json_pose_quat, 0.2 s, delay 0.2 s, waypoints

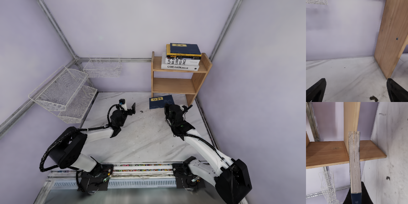R 365 -171 247, 94 14 -31, -30 -11 -95, 6. L 421 122 196, 98 -17 -7, -17 -98 4, 91. Camera -56 -61 795, 63 -1 -77, -1 -100 1
{"right": {"position": [0.365, -0.171, 0.247], "rotation": [0.430, -0.631, 0.508, -0.399], "gripper": 0.006}, "left": {"position": [0.421, 0.122, 0.196], "rotation": [0.071, 0.730, -0.050, 0.678], "gripper": 0.091}}

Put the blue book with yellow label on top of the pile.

{"right": {"position": [0.355, -0.201, 0.407], "rotation": [0.454, -0.628, 0.501, -0.386], "gripper": 0.000}, "left": {"position": [0.403, 0.112, 0.164], "rotation": [0.075, 0.760, -0.083, 0.640], "gripper": 0.090}}
